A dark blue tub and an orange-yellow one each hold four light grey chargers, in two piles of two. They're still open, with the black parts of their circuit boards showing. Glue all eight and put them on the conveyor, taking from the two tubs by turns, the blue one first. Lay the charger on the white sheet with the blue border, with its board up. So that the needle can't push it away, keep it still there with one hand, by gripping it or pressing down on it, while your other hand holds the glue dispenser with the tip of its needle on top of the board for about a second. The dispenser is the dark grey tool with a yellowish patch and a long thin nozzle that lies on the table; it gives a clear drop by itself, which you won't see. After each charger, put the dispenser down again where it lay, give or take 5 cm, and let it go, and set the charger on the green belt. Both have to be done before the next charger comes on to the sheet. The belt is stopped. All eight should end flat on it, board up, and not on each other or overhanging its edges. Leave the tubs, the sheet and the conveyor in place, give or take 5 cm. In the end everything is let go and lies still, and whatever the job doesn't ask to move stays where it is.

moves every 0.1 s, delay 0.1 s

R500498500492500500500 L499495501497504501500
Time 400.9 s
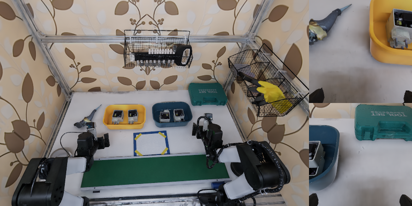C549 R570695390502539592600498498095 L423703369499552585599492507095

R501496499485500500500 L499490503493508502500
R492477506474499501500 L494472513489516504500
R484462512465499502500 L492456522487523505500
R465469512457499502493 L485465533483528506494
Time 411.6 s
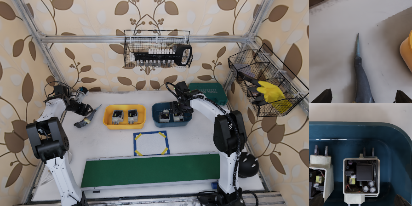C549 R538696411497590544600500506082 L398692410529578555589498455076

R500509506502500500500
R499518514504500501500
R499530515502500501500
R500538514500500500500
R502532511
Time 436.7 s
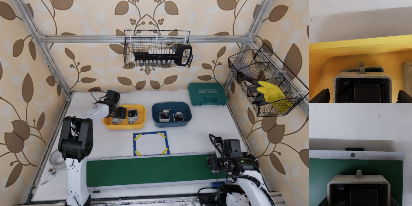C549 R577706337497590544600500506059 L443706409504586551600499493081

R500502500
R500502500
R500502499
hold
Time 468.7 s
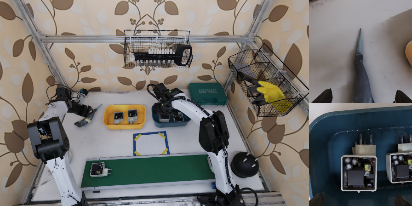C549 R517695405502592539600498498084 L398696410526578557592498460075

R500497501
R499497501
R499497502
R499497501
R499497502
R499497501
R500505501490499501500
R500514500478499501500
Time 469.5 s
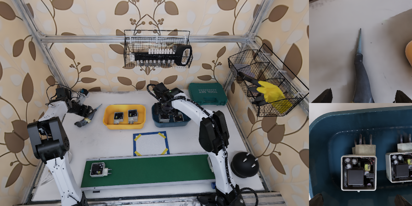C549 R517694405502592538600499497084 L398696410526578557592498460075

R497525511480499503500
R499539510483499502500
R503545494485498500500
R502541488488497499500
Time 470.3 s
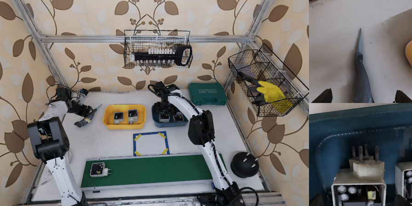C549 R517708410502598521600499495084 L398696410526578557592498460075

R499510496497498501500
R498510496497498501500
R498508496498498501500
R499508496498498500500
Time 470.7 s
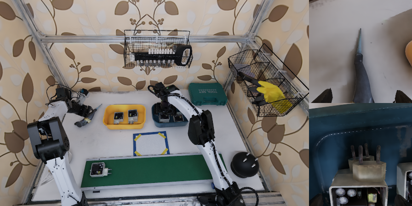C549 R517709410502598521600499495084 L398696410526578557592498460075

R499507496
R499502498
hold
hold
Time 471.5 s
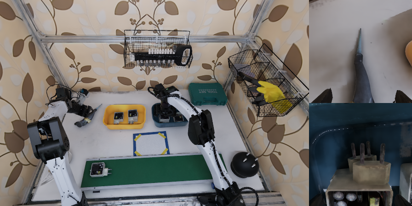C549 R517711409502598519600499497084 L398696410526578557592498460075

R500502500499500500482
R500502500499500500460
R500501500499500500460
R500501500500500500460
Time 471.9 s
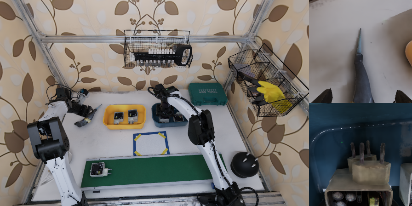C549 R517711409502598519600499497059 L398696410526578557592498460075

R499501500500500500460
R500502500500500500460
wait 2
R500491500502500500490
R501480500504500499490
R500455501509499499490
R500431501515499499490
R492420490516490500490 L499506506502500501500
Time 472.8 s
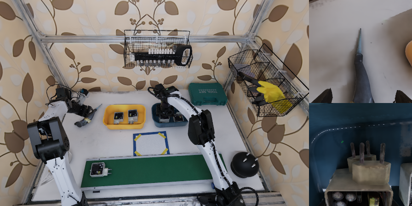C549 R518709409503598519600498497059 L398696410526578557592498460075

R481415477515480501490 L498512512505499502500
R469435455509469501490 L500528513503500501500
R461460440502462500490 L501543511
R455479434499457500490 L503546508499500500495
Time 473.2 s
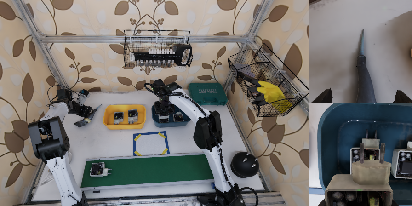C549 R509692393496597524596497527059 L397705412526577558592499460075

R449485438500455503490 L505541505498500500495
R450496448503460505490 L505525507500500500495
R452503456505466507490 L504514507
R469521469504477506490 L502507506
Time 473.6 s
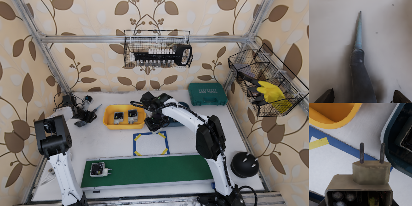C549 R497698374491598515580499559059 L398713412526579556592498460070

R483535480502486504490 L501505505
R494530491502493503490 L501505504
R498519499503497503490 L501505503
R493503506505499504490 L501505502
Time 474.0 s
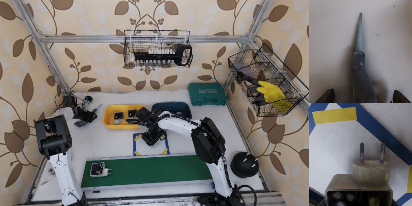C549 R496712365491599510572500569059 L398713413526578557592499460070

R493496507504499504490 L502505502
R493492506504499504490 L502505501
R495492505503499503490 L502503501
R496492504503500502490
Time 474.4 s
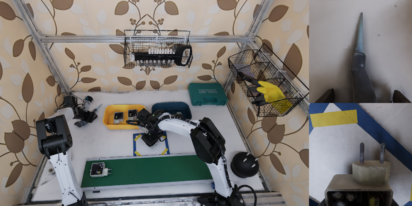C549 R494713366489599512572500569059 L399714413526578557592498460070

R497493503
R497493503
R497493502
R498493502
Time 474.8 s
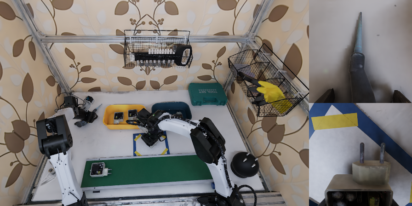C549 R494713367489599512572500570059 L399715413526578557592498460070

R499494502
R499494502
R499494502
R499494501
R499494501
R499495501
R500498501
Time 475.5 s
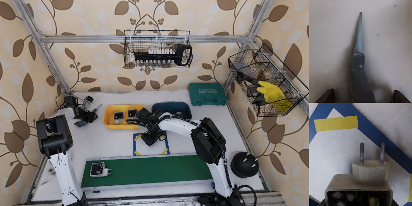C549 R494711367487598513572500570059 L399715413526578557592498460070

hold
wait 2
R498507502501500501490
R496514504502500502490
R497521503501500501490
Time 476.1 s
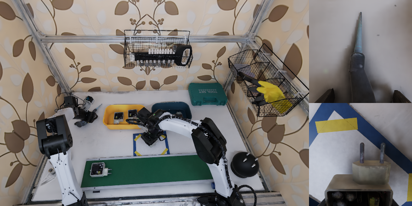C549 R493711368486598515572500569059 L399715413526578557592498460070

R501528499
R504529496498500498490
R506529495496500497490
R505521495496500497490 L500499500500500500460
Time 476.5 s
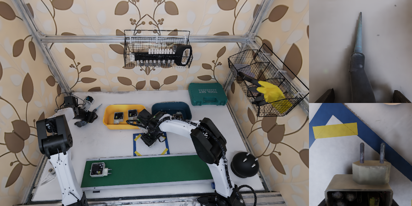C549 R493714368485598516572500569059 L399715413526578557592498460070

R503515496497500497490 L500499500500500500460
R503515495497500497490 L500500500500500500460
R503516496497500497490 L499500500500500500463
R504515496497500497490 L499500500500500500463
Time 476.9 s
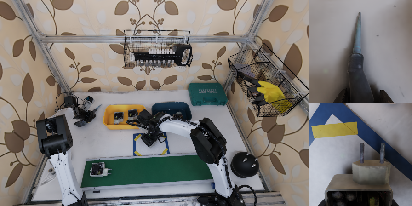C549 R493714368485597516572500569059 L399715413526578557592498461039

R504516496497500497490 L500500500500500500463
R504515496497500497490 L500491498499500500490
R504516496496500497490 L500482496498500500490
R504515496497500497490 L501457497
R503513496497500498490 L501432498500502501490
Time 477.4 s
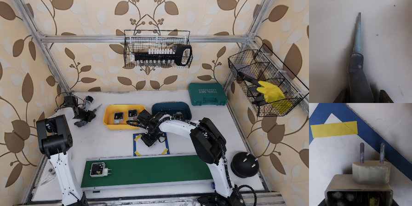C549 R493716368486598515572500569059 L399714412527579555592496461039

R502508497 L510412491507511505490
R501503498 L519397484515522509490
R501503498 L534408464519533513490
R501503498 L547428448521542514490
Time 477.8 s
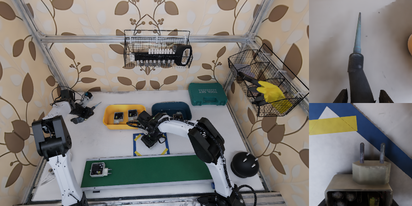C549 R493717367487598514572500569059 L401696408527580553586504450039

R501503498 L557457434518547514490
R501503498 L559473433517549514490
R501503498 L556477438520549515490
R501503498 L554472443523548515490
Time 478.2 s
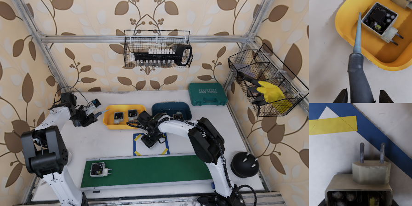C549 R493717367487598514572500569059 L418692385538581544555518418039

R501503499 L557471453525542512490
R501503499 L562474462526537510490
R501503499 L570493471520528505490
R501503498 L575509477514521501490
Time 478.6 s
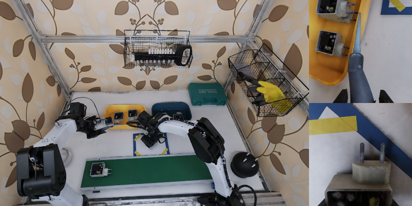C549 R493717367487598514572500569059 L438690369545581538517534408039

R501503499 L570515486510514499490
R501503499 L564513493508508498490
R501502499 L547502503509503497490
R501503499 L535497508508501497490
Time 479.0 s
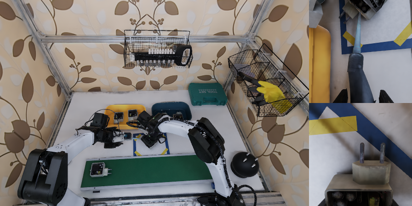C549 R493717367487598514572500569059 L460699361550581530500535406039

R501503499 L519494510507499497490
R501503499 L508492511506498497490
R501503499 L503490510506498497490
R501503499 L503490508505499497490
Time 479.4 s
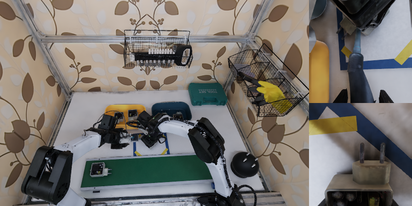C549 R493717367487598514572500569059 L464700362550581532500536407039

R501503498 L504490507505499497490
R501502499 L504490506505500497490
R501503499 L503491506505500497490
R501503499 L502492504504500498490
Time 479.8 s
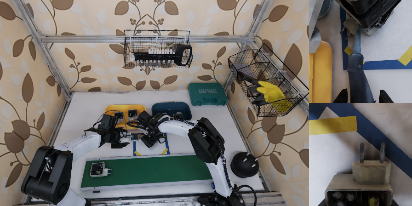C549 R493717367487598515572500569059 L464700363550580534501539408039

R501503499 L502493502503500498490
R501503499 L502493501
R501503499 L501493501
R501503499 L501494500
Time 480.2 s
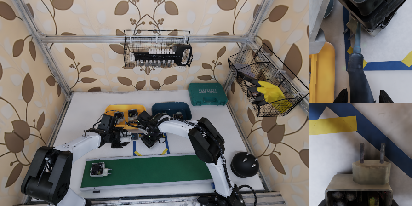C549 R493717367487598515572500569059 L464699363551579536502540408039

R501503499 L502496500
R501503499 L502499499
R501503499 L501500499
R501503499
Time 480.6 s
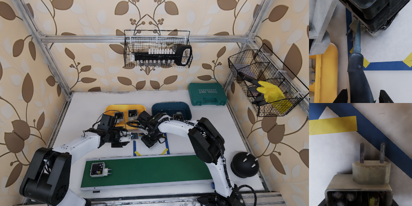C549 R493717367487598515572500569059 L464698364551578536502541409039

R501503499 L507502498
R501503499 L514504496498501500490
R501503499 L512510495496500501490
R501503499 L507517495494500502490
R501502499 L500524498493499503490
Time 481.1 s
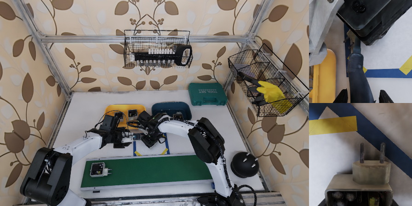C549 R493717367487598515572500569059 L468698362553578534501540408039

R501503499 L497529498492499504490
R501502499 L497524498494499504490
R501502499 L497516499496499503490
R501503499 L498510500498499502490
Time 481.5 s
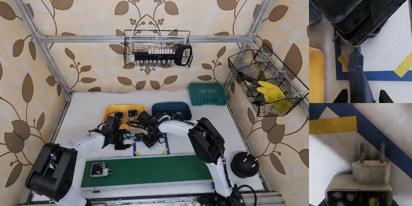C549 R493717367487598515572500569059 L468703361551580530500535406039

R501503498 L497510501498499502490
R501503498 L497510500497499503490
R501502499 L497511499497499503490
R501503499 L497510499497499503490
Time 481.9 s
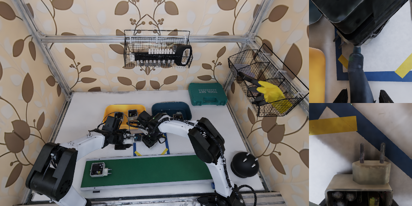C549 R493717367486598515572500569059 L468704361551581530500534406039

R501503499 L497506500
R501502499 L497505500
R501503498 L497505500
R501502499 L497504500
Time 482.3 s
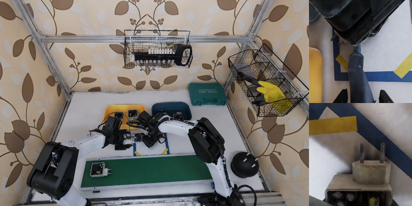C549 R493717367486598515572500569059 L468705362551581529501534406039

R501502499 L497504500
R501503499 L498502499
R501503499 L498501499
R501502499 L499501499
R501502499 L499501499
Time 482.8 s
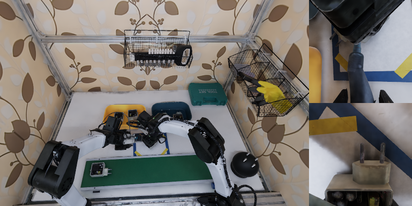C549 R493717367486598515572500569059 L468705362550581529501533406038

R501502498 L499501499
R501503499 L499501499
R501502499 L499501499
R501502499 L499501499
R501502499 L499501499
R501502498 L499501499
R501502499 L499501499
R501502499
R501502499
R501502499
R501502499 L499501499
R501502499
R501502499
R501502499 L495492500503501499490
R501502499 L491483501505502498490
R501502498 L474472502506502498490
R501502499 L457461502507502497490
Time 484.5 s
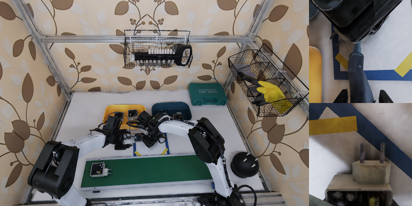C549 R493717367486598515572500569059 L465704361548582529500533406038

R501502499 L440451509506499495490
R501502499 L436442516507497492490
R501502499 L440441532505489488490
R501502499 L444445543503482485490
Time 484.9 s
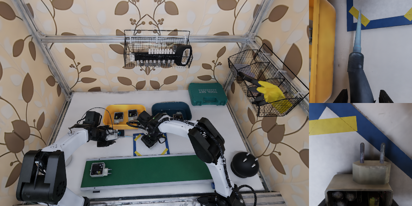C549 R493717368486598515572500569059 L438694366541584536512534407038

R501502499 L453460552499473482490
R501502499 L459477558494467479490
R501496499499500499490 L463489560491462477490
R501489499498500498490 L463490562491459477490
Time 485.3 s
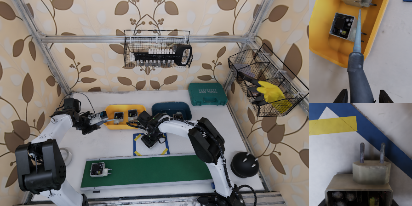C549 R493717367486598515572500569059 L419689382535583543545525414038

R501473500498502498490 L460486566493456478490
R499456501499504499490 L456484568494453479490
R498438502500507500490 L454486575499456481490
R495423506503509502490 L453491580504460484490
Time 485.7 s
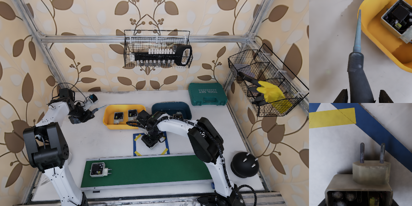C549 R495714366491599510574499568059 L404690402526583549580509441038

R505420500505512504490 L466512563505471487490
R519425491505516504490 L478530543505480489490
R537440476504517503490 L492538520503489491490
R547450469505517502490 L499536511504494492490
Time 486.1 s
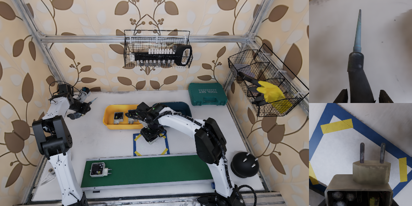C549 R500699363491599511582501557059 L395705414519584550593501464038

R552461467505517502490 L500523510506497494490
R551467471506517502490 L500512512508499495490
R550470475507518503490 L499502516510500496490
R549471476508517503490 L500499515510500496490
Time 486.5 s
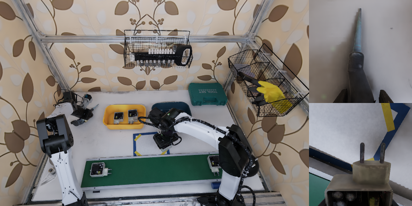C549 R516696351496599509589499545059 L395713413519585549594499466038

R548472476509517504490 L501502512508500496490
R548473476509517503490 L502505509507500495490
R548475475508516503490 L502503508506500495538
R549477474507516502490 L502502507505500495538
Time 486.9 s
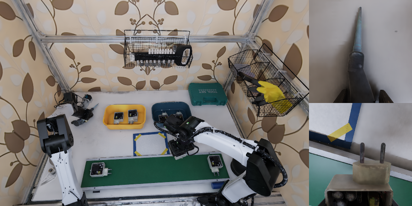C549 R533693341497599512595499530059 L394715414518584552594501466042

R550479473507516502490 L503500507505500495533
R550481473507515501490 L503501505504501495500
R544488479509514503490 L503491503503500494500
R539496484511514504490 L504483500501500494500
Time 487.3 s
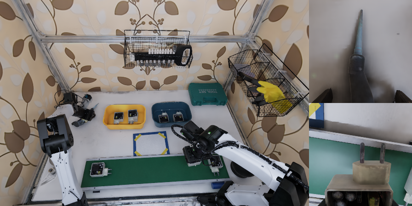C549 R549692332497599515599500515059 L394714415518583553594502466075

R529509490508510502490 L504458499501498494500
R519518494506507500490 L503434500502497495500
R510517500505503499490 L510413498503491496500
R505511504506502500490 L518400494504486498500
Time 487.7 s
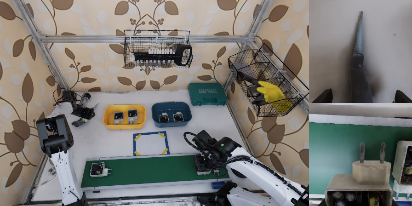C549 R558701324501599512600498507059 L394706414518584551595498470075

R501498510508501502490 L540415487503483498500
R499491513509501502490 L562436484502482498500
R498487513509501502490 L577466479499483497500
R499487512509501502490 L579487476496483496500
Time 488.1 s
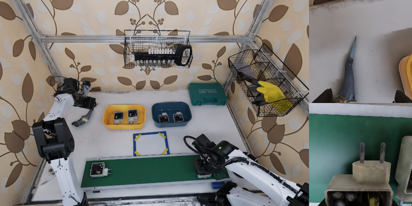C549 R559704324501599512600498507059 L411684411509583555598501483075

R499487511508501502490 L572494477497482497505
R499487510508501502490 L568491479499481498505
R500488509507501501490 L567485479501480498500
R499490508505501501490 L568480480502481498500
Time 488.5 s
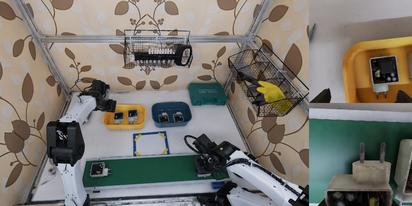C549 R559702326500599516600499506059 L438687405502587549600501494079

R499492506503500501490 L568480484503482497500
R499495504 L568480489504484497500
R500498501 L553490501505487496500
L539509506503491497500
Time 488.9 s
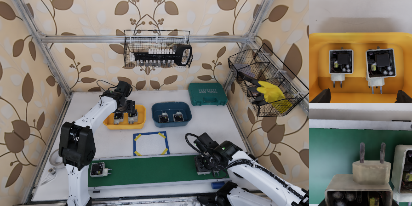C549 R558701327499598519600500505059 L463680401499585553600499503079

L515529505498493499500
L499533507497493500500
L497518508499495499500
L498506507501497498500
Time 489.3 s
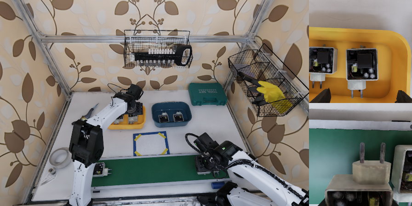C549 R558700327499598519600500506059 L467690401495587549600501508079

L498501505502498498500
L499500505502498498500
L499500505502498498500
L499500504
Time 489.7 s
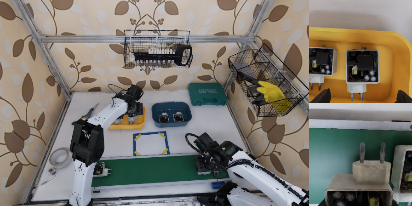C549 R558700327499598519600500506059 L467690402495586550600501508079

L499501503
L499501501
hold
hold
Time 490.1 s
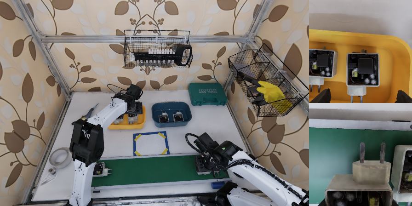C549 R558700327499598519600500506059 L467690403495586551599500510079

hold
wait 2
R497505503501501501490 L502506506501501499506
R495510506503501501490 L504513513503501498506
R496516505 L503525517
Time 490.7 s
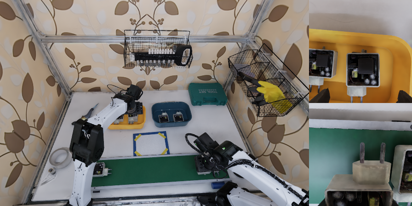C549 R558700328498598520600500506059 L467690404496585552599499510084

R499522501500500500490 L502537517500501500500
R502523497 L501541514
R503520496498501498490 L500539512498501500500
R501515497 L501527509498502500500
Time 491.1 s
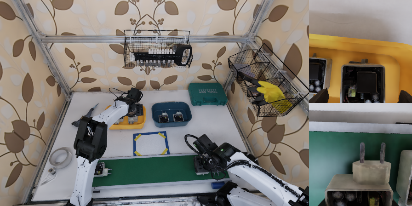C549 R558705328498598520600501506059 L466702408494586551599499512084

R501511498 L501519508
R501509498 L503510505
R502509498 L504503505
R502509497 L504500504
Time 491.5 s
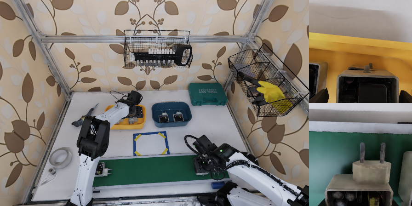C549 R558705328498598521600501506059 L465707409494586550599500512084

R502509497 L504501503
R502507497 L504501502
R501503499 L504501502
L503501502
